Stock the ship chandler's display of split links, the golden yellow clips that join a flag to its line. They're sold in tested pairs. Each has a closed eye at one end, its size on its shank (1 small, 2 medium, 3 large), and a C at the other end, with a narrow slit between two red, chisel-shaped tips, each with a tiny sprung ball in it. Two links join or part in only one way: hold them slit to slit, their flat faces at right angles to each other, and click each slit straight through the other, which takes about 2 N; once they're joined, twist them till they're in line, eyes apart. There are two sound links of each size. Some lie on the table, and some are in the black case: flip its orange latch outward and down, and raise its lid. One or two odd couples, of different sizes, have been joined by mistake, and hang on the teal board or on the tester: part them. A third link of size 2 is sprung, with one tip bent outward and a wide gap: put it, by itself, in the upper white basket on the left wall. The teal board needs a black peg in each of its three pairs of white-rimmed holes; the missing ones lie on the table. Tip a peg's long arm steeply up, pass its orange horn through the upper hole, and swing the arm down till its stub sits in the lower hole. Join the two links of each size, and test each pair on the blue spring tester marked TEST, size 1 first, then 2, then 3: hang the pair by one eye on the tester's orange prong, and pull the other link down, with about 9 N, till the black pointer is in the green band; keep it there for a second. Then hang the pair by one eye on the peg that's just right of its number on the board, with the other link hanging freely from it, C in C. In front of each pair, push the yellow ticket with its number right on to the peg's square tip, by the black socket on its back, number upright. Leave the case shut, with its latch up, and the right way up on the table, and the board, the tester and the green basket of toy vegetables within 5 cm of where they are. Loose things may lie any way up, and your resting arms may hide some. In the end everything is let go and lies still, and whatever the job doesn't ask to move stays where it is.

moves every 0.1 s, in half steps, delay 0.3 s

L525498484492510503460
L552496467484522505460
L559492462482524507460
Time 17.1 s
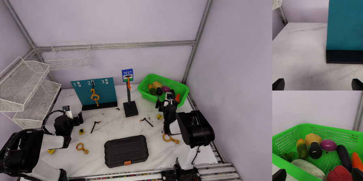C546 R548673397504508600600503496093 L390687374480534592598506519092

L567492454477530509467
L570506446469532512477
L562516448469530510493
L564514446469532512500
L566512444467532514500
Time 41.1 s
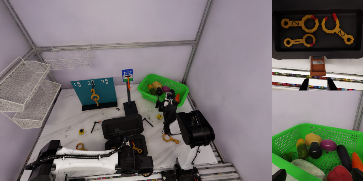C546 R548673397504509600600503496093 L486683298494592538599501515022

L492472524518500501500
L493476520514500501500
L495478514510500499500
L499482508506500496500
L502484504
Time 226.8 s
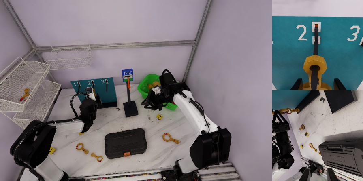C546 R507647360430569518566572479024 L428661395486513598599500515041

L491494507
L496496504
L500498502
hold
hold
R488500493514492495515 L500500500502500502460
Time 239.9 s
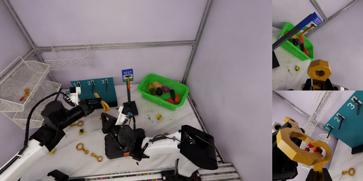C546 R456638341435488575537582545010 L455623350572507570545419461015

R500508502
R500508502
R500508500
R500506500
R500508502
R500506500
R500508500
R500506500
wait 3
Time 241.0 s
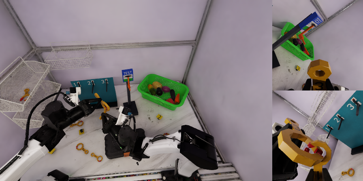C546 R456638341436488576537582544010 L455623350572507570545419462015

R496500500 L502498500
R496502498500496500491 L502500498500502500490
R496506498498496498491
R498510498
R496510498
R496508498
R496504498
R496504496
R496504496
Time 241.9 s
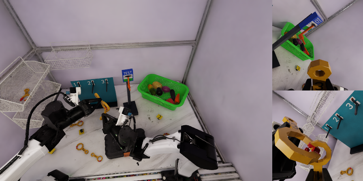C546 R456639341435489576538581544010 L455623350572507570545419462015

R496504498
R496504498
R496504498
R496504498
hold
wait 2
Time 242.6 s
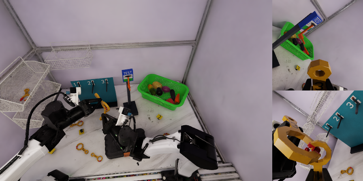C546 R456639341435489575537581545010 L455623350572507569545419461015

hold
hold
R498500500
R498500498 L502498500
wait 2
R500504502500500496491
R500508502
R500512500500500494491
R500514498498500494491
R500522498499500492491
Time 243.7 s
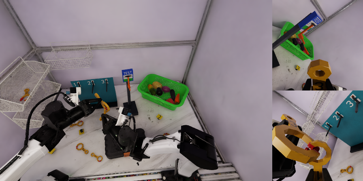C546 R456639341434490575537582544010 L455623350572507569545419461015

R502528498499500490491
R504530498497500488491
R504532498497500488491
R504532500497500488491
R504534498497500486491 L498494500
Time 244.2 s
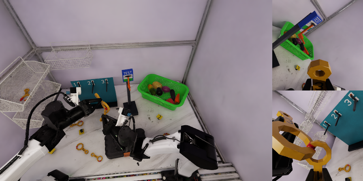C546 R456641341434492575539581544010 L455623350572507569545419461015

R504538498497500486491 L498492500
R504540498495500484491 L498490500
R504538498497500484491 L498490500
R502528498497500488491 L498490500
R502510498 L500494498
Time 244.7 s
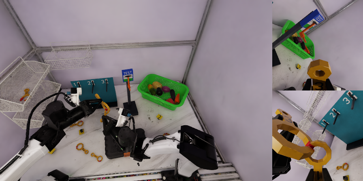C546 R456643341433494574541580543010 L455624350572508569545419462015

R502504498 L500498498
hold
hold
hold
hold
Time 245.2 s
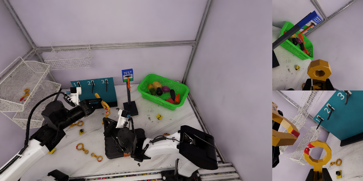C546 R456648341433500574546578542010 L455623350572507569545419461015

hold
R502496500
R502496500
R502496500
R511506485 L475516490491500509490
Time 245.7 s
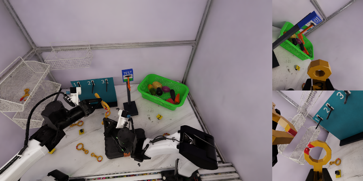C546 R456648341433500574547578542010 L455623350572507569545420461015

R522514469 L449530479483500517490
R529516462 L438538472478500523490
R518496471502500506491 L438548462474504528490
R511480489503502510491 L443564456468508532490
R504476500503502510491 L449572457464510530490
R504480500501502508491 L447578452462512530490
R502482500502502506491 L447580446460514529490
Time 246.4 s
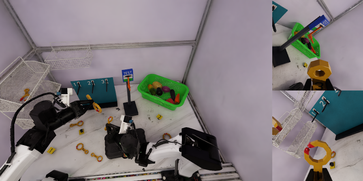C546 R459654335432504573549577542010 L444623347568516572553422468015

R502484500502502506491 L451574447462514528490
R502486500502502506491 L454576443462514528490
R500490498 L454582439458514525490
R500492498 L458578441461512521490
R498496498 L466586440459512521490
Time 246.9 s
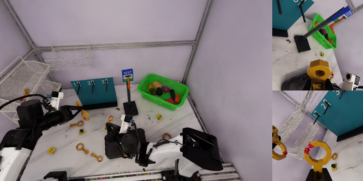C546 R460652336432501574547578542010 L430631342561539569568429481015

L474594438457510519490
L482588443461508515490
L478592444459504517490
L475602446457502521490
L477604448457500519490
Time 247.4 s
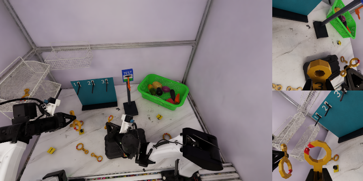C546 R460651336433500574546578542010 L420642335553560560578439492015

L478612444453500519490
L476614442451500521490
L479602447455502519490
L478604442453502521490
L476606440453504521490
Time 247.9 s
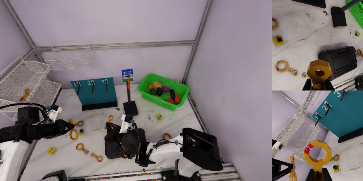C546 R460651336433500574546578542010 L415654329543575550587450501015

L482596441455504519490
L480600437453506521490
L478600434450506523490
L480592437455506519490
L476594436453508521490
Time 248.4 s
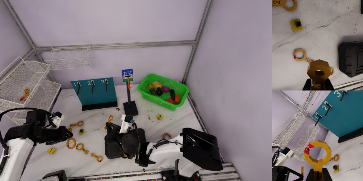C546 R460651336433500574546578542010 L410668324530588537593464509015

L474594436454508523490
L480584439457508519490
L476588434455510521490
L474586434454512523490
L478580434457512519490
